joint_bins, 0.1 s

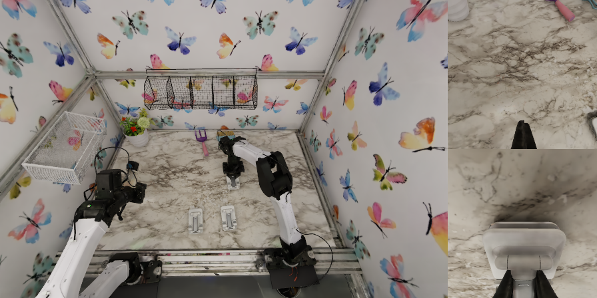R joints 26 130 104 -67 0 24, 380 -121 35, -5 0 -100, 1 -100 0, 21. L joints -3 53 46 -39 8 8, 268 267 199, 69 -18 -70, -26 -97 0, 0. Camera -127 -23 875, 64 -6 -77, -9 -100 0

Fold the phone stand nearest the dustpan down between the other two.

133 122 125 124 128 133 25 128 128 128 128 128 128 0
